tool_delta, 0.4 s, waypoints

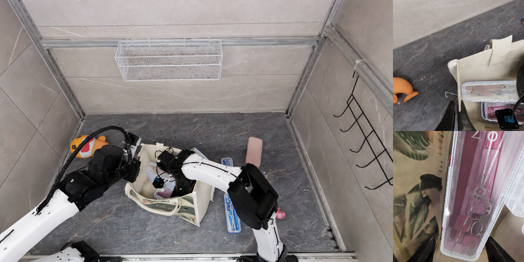R -56 816 341, -6 99 -12, 29 13 95, 63. L -216 651 423, 24 61 76, 91 13 -39, 3. Camera 886, -1 76 65, 100 1 0

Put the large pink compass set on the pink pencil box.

R496505511494498500499 L500500500500500500497
